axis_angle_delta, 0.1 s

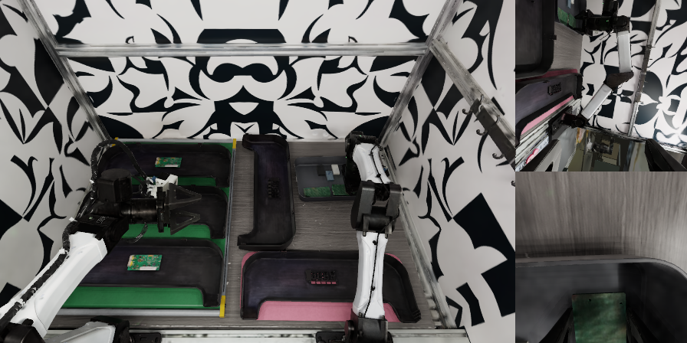R 504 -403 17, 0 -21 -98, -100 0 0, 47. L 267 104 280, 18 -96 -20, 15 -17 97, 72. Camera -104 -43 911, 61 -1 -79, -1 -100 1

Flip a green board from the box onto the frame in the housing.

right position: 0.2 0.4 3.0; rotation: -0.11 -0.99 0.03 3.2; gripper: 3.6
left position: 0.0 0.0 0.0; rotation: -0.15 -0.99 -0.07 0.1
